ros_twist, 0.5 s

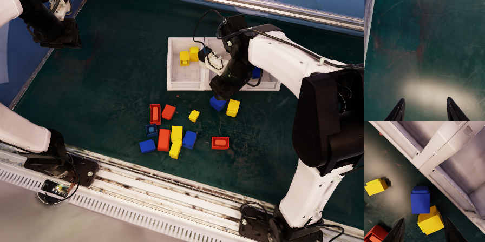R 330 -81 83, 9 15 -98, 87 -49 0, 48. L 316 386 154, 32 7 -94, 25 -97 1, 52. Camera -87 -78 699, 42 13 -90, 28 -96 -1

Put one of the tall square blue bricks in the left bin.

right_twist: {linear: {x: -0.004, y: 0.014, z: -0.063}, angular: {x: 0.01, y: -0.03, z: 0.03}}
right_gripper: {position: 0.048}
left_twist: {linear: {x: 0.000, y: 0.000, z: 0.000}, angular: {x: 0.00, y: 0.00, z: 0.00}}
left_gripper: {position: 0.052}
